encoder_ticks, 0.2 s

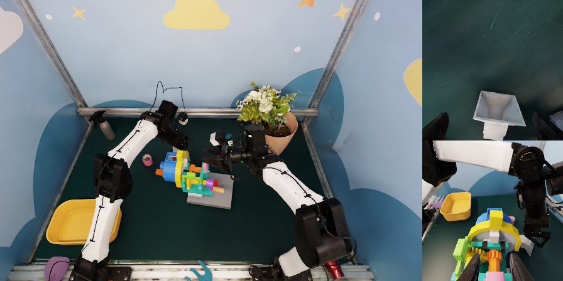R joints 17 88 62 -3 -61 -27, 338 -50 255, 16 96 -25, 99 -16 2, 37. L joints -21 141 134 -59 5 10, 532 89 99, 35 -22 -91, -54 -84 0, 96. Camera -117 -63 898, 63 0 -77, 0 -100 0
2246,3053,2759,2009,1360,1736,37,1813,3648,3578,1372,2106,2165,96

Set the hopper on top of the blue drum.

2246,3053,2759,2009,1360,1736,37,1810,3654,3567,1366,2114,2196,97
